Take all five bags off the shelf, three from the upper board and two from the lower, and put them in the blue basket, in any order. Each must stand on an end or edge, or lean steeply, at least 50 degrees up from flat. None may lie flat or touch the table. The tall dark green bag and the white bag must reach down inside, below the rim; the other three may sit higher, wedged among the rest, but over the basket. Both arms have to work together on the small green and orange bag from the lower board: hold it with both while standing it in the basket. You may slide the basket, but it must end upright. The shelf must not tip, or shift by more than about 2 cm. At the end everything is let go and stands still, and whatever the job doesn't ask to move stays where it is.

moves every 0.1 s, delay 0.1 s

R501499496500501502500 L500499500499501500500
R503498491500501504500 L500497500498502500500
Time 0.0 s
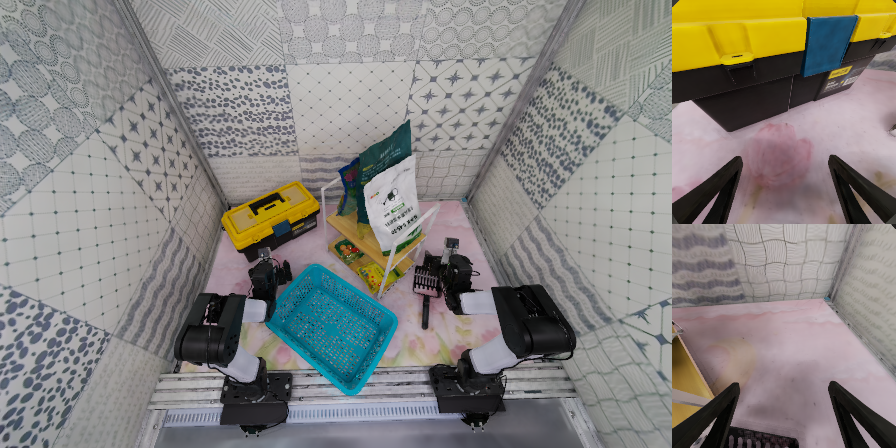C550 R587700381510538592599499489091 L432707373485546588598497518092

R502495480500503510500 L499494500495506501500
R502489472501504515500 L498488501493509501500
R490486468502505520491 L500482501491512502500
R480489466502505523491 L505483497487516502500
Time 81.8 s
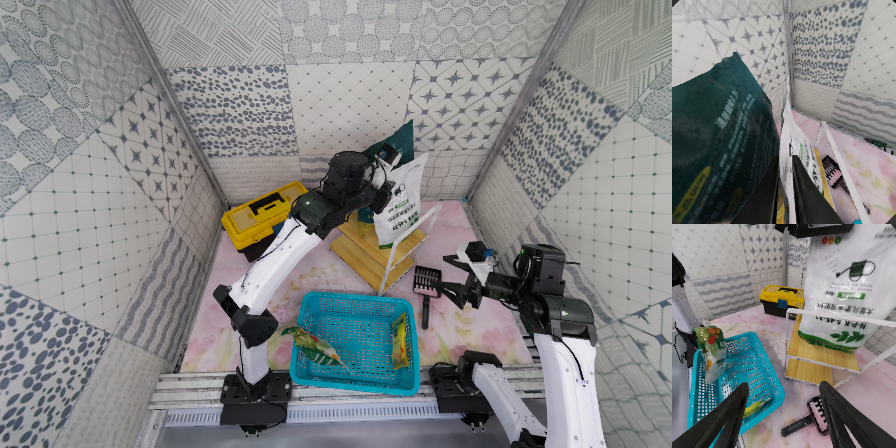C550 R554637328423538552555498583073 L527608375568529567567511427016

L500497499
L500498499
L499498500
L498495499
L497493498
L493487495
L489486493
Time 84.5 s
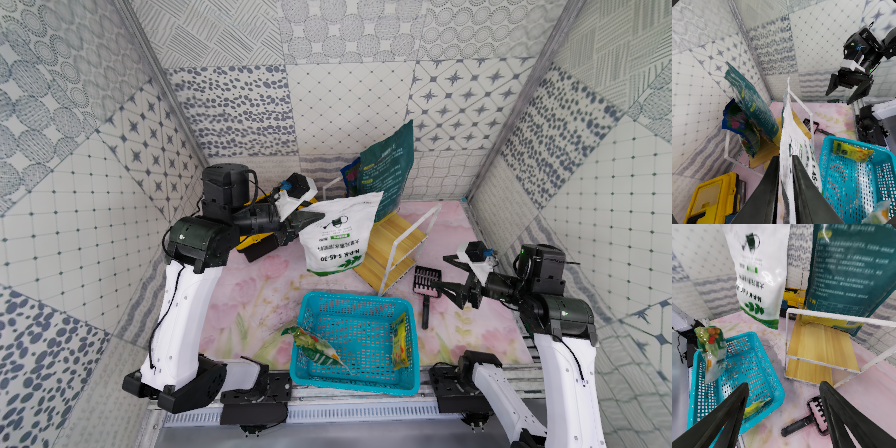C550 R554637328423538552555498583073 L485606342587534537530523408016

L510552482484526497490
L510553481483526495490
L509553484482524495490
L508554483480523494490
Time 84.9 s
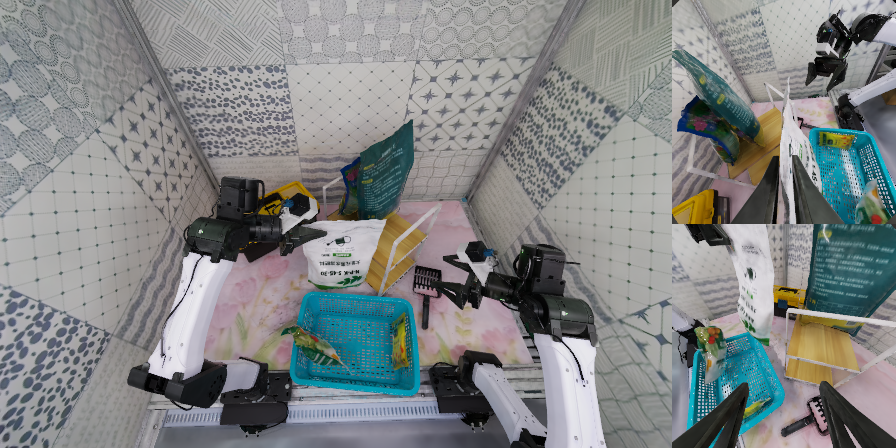C550 R554637328423538552555498583073 L487617340592534520513521403016

L508550483480522493490
L508550482478521493490
L507544483477517494490
L505538483477513494490
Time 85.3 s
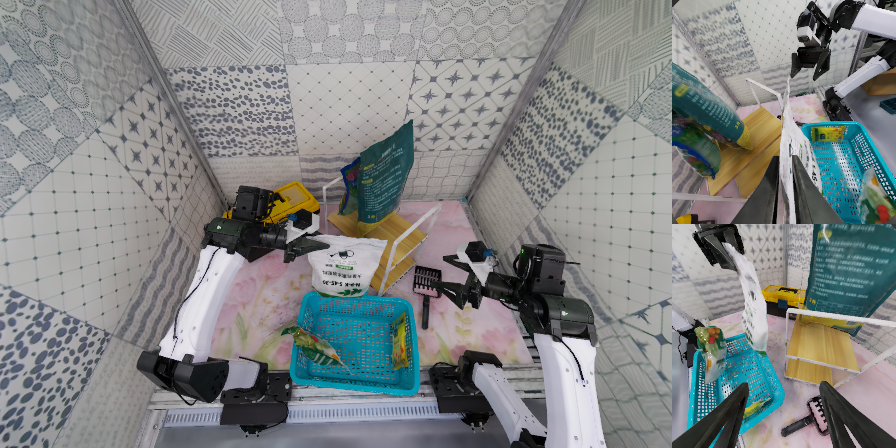C550 R554637328423538552555498583073 L488627340594533507500521402016

L503532483477511494490
L503529483477509494490
L502525484478508494490
L502524484477507494490
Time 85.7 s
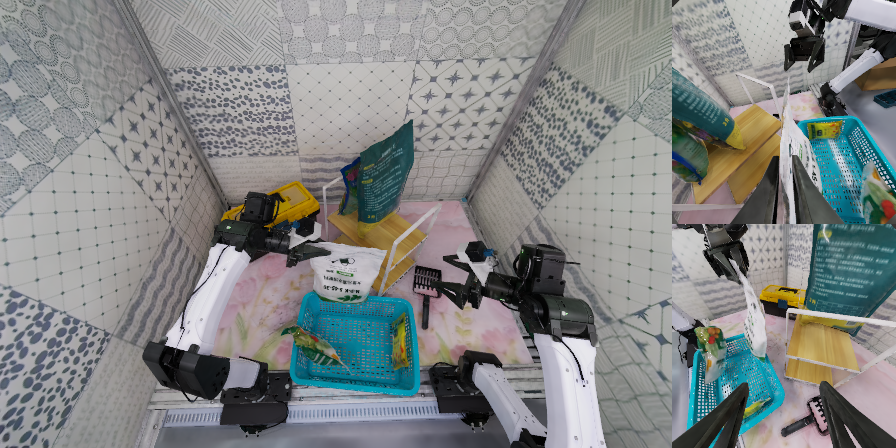C550 R554637328423538552555498583073 L489633340594533503496520402016

L502522483478507494490
L502521482478507495490
L501523482478506496490
L500522483478506497490
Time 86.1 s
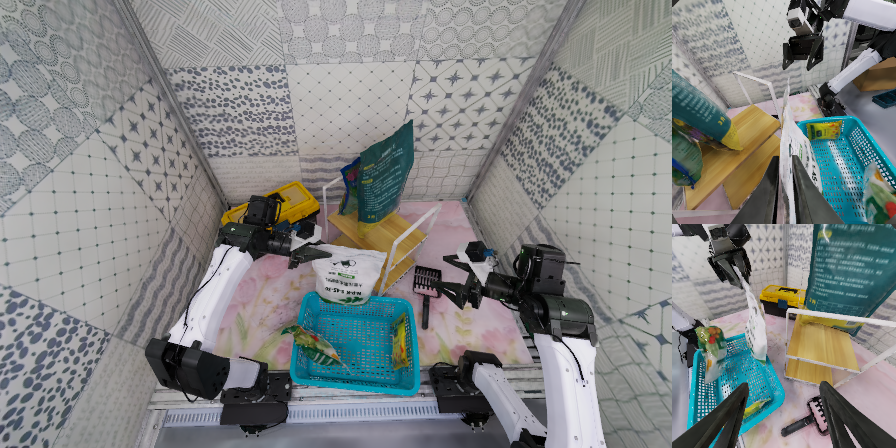C550 R554637328423538552555498583073 L489635340595531501495520402016

L500521483478506497490
L500520483478505498490
L500520484477505498490
L500520484477505498490
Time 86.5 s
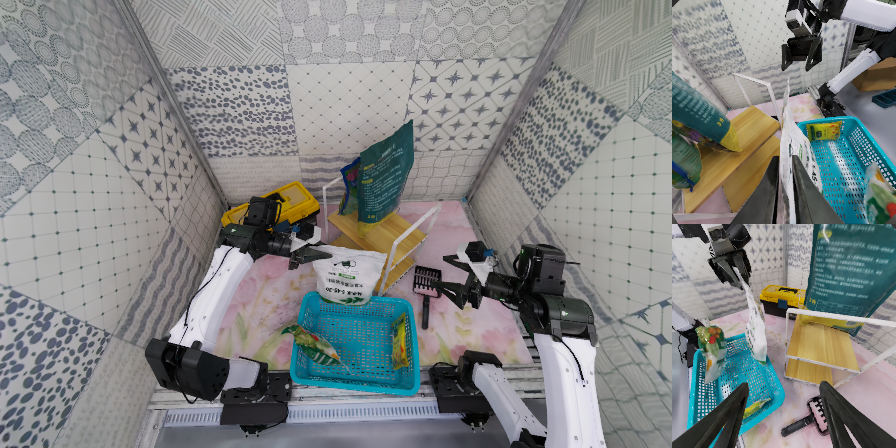C550 R554637328423538552555498583073 L489635339595530501494521402016

L500520484477505498490
L500519484477505499490
L500517485478504500490
L500509485481503500490
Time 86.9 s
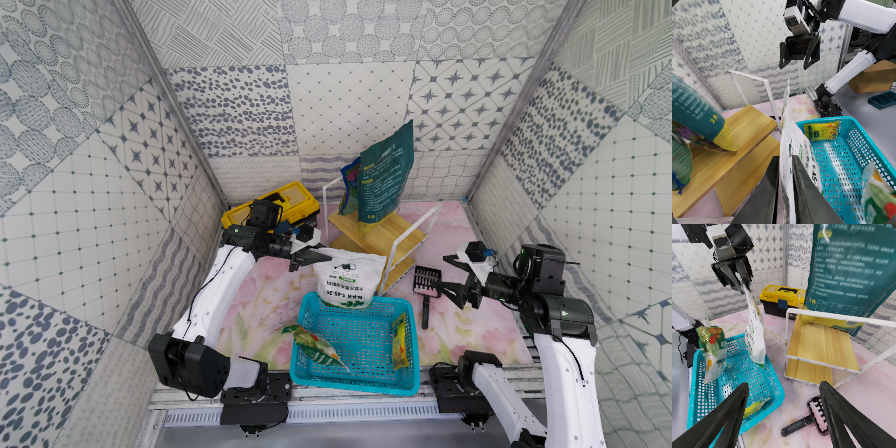C550 R554637328423538552555498583073 L490641340595530497493513401016

L499498483486502498490
L499494484489502498490
L498495486491501499490
L498497489493501500490
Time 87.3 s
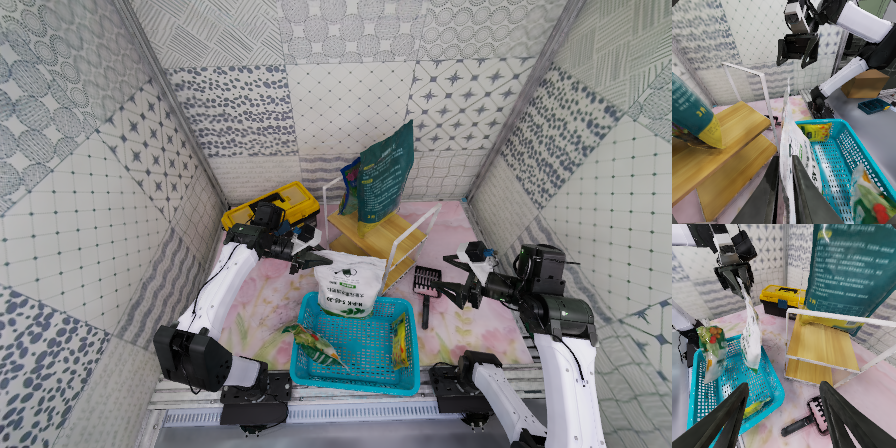C550 R554637328423538552555498583073 L490641338596527493491507401016

L498497492495500500490
L499497494497500500490
L499497497
L499498498
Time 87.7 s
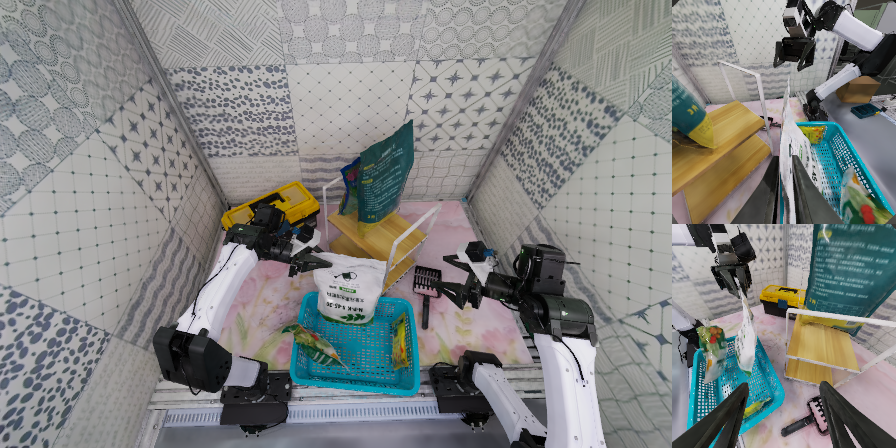C550 R554637328423538552555498583073 L490641335596527491491502400016

hold
hold
hold
hold
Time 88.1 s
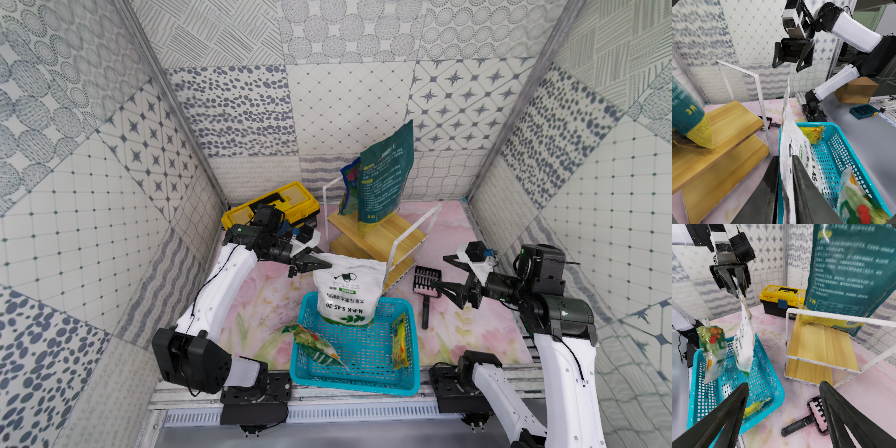C550 R554637328423538552555498583073 L489641335596527491490501400016

L501502502
L501505502
L501514504
L502523505
L502535507501499500490
L503541508
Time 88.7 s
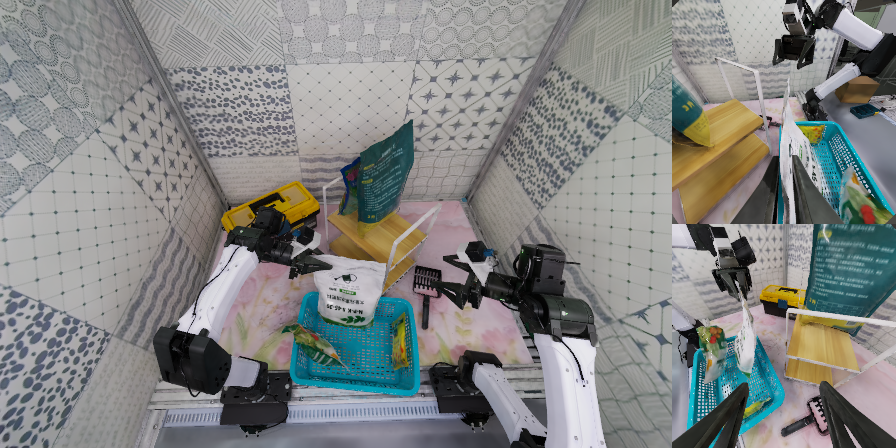C550 R554637328423538552555498583073 L490646336596526491491500400016

L503541509503499499490
L503538511504499499490
L503532510505499499490
L503530510504499499490
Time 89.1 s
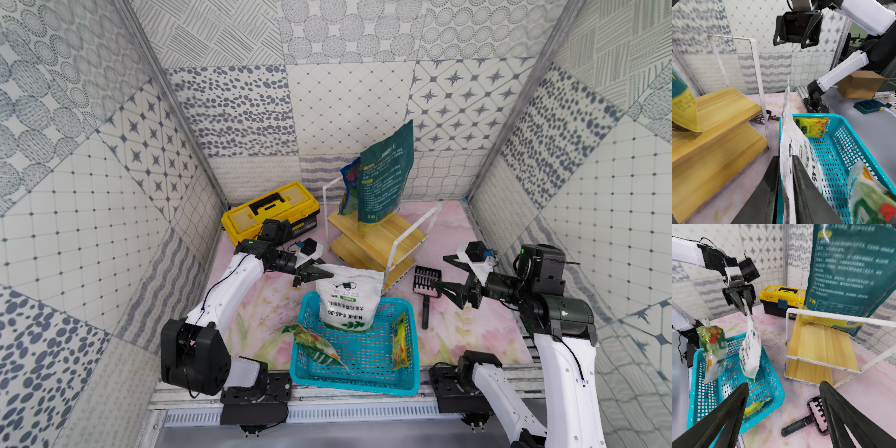C550 R554637328423538552555498583073 L490658337596526492491501400016

L502528508
L502528507
L502521507
L502516506
